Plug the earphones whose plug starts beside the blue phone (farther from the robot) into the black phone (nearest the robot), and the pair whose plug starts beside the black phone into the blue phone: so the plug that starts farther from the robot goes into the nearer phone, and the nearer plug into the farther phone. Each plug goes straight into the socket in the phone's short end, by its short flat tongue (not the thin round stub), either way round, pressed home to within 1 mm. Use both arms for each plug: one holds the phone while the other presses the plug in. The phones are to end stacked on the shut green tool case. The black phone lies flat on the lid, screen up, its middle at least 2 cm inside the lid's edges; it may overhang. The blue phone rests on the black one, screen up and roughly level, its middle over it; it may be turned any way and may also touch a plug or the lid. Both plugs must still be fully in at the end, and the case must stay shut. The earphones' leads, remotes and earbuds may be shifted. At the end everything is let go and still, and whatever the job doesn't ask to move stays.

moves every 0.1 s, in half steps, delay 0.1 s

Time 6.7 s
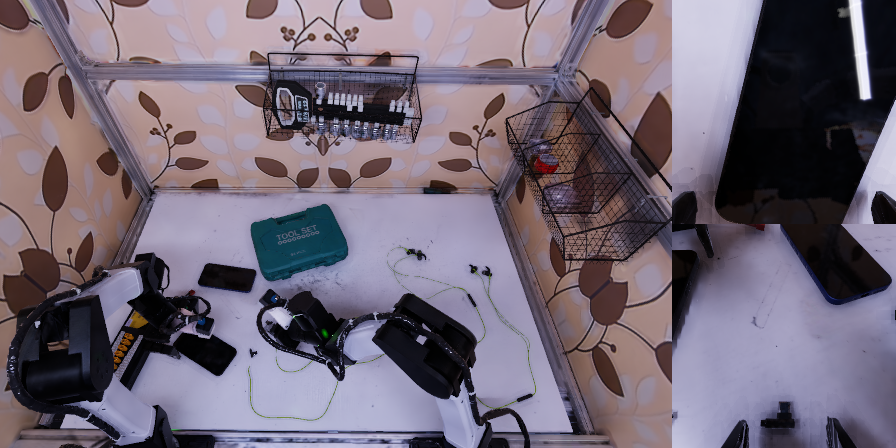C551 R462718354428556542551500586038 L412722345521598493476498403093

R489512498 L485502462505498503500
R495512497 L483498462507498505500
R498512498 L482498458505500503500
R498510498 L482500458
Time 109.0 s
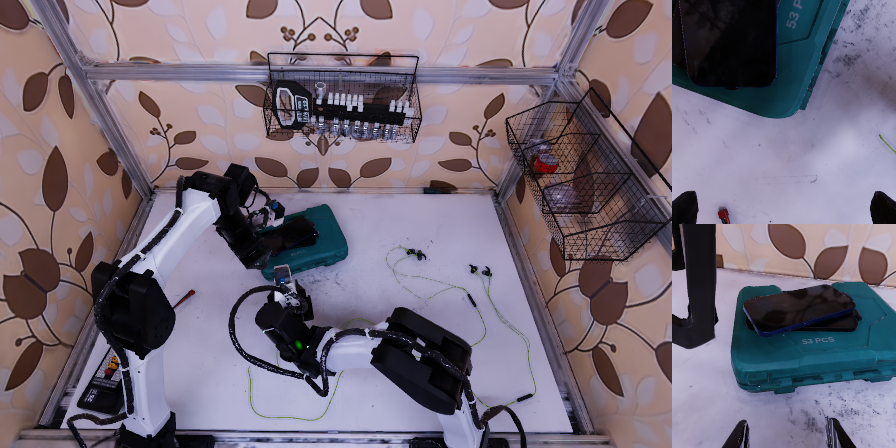C551 R473697368483531594598499519037 L452688383512599511563501422092

hold
hold
hold
hold
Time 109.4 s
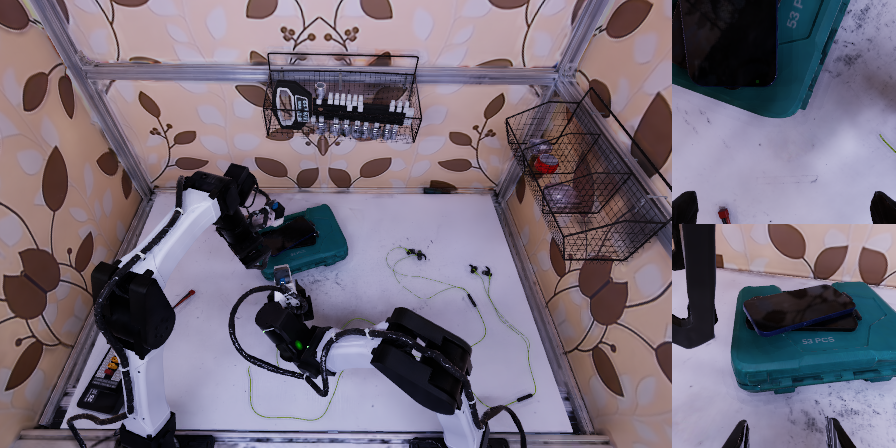C551 R473697368483531594598499519037 L452688383512599511563501422092

done
